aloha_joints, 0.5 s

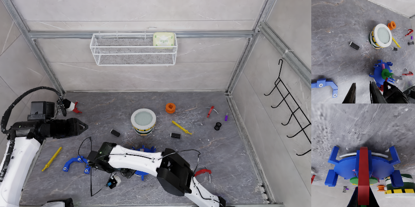R joints 72 131 114 -86 27 -61, 198 40 89, 36 -35 -86, 71 71 0, 10. L joints 4 68 71 -58 27 -7, 297 250 246, 52 -43 -74, -9 -89 45, 20. Camera -120 -51 885, 65 -1 -76, -2 -100 0
[0.067, 1.194, 1.232, -1.011, 0.476, -0.124, 0.22, 1.251, 2.279, 1.984, -1.506, 0.470, -1.070, 0.11]

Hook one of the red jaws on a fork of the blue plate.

[0.067, 1.194, 1.232, -1.011, 0.476, -0.124, 0.22, 1.245, 2.272, 1.954, -1.477, 0.474, -1.082, 0.00]
